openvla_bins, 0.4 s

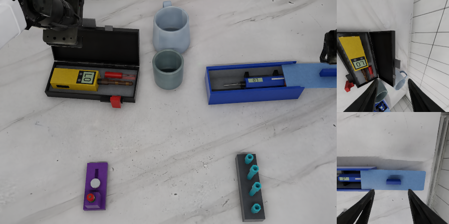R 375 -120 729, -3 17 99, 100 -5 4, 68. L -196 -189 714, 7 -10 99, 7 -99 -10, 61. Camera 703, -1 -47 -88

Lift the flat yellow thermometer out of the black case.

128 128 128 128 128 128 186 123 157 135 90 127 131 164
